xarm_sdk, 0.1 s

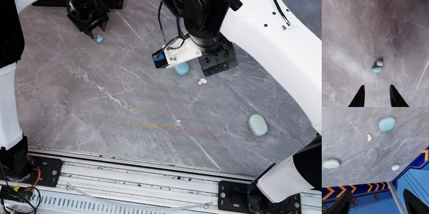R 268 -138 236, 43 -21 -88, 85 43 31, 78. L 424 194 59, 8 -3 -100, 74 -67 8, 36. Camera -99 -70 701, 42 5 -91, 13 -99 0
right.set_servo_cartesian([268.2, -137.7, 236.4, 160.4, 21.1, 109.6])
right.set_gripper_position(717)
left.set_servo_cartesian([424.0, 194.3, 59.4, 175.5, -2.1, 47.9])
left.set_gripper_position(327)

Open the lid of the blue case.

right.set_servo_cartesian([281.9, -120.5, 203.1, 158.1, 10.3, 87.9])
right.set_gripper_position(708)
left.set_servo_cartesian([411.5, 165.0, 78.1, 165.5, -11.9, 34.6])
left.set_gripper_position(710)
